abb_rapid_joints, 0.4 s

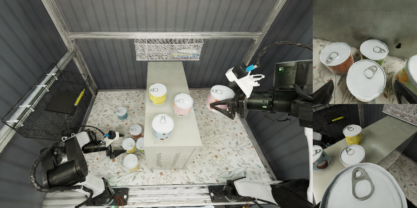R joints 11 78 123 -82 -34 -19, 239 -159 459, 52 69 -50, 77 -63 -7, 74. L joints 25 94 43 -57 66 109, 243 249 86, 27 -88 -40, -96 -29 0, 91. Camera -51 60 794, 63 -1 -77, -2 -100 -1
T_ROB_R: MoveAbsJ [11.4,77.9,122.9,-82.0,-34.3,-19.2], vmax, fine, tool0;
T_ROB_R: g_MoveTo 73.9;
T_ROB_L: MoveAbsJ [25.3,94.3,43.4,-56.6,65.8,109.0], vmax, fine, tool0;
T_ROB_L: g_MoveTo 90.7;

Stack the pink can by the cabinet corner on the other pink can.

T_ROB_R: MoveAbsJ [11.3,78.3,125.0,-78.7,-33.9,-19.1], vmax, fine, tool0;
T_ROB_R: g_MoveTo 33.4;
T_ROB_L: MoveAbsJ [25.4,94.4,43.4,-56.3,65.5,108.4], vmax, fine, tool0;
T_ROB_L: g_MoveTo 91.4;
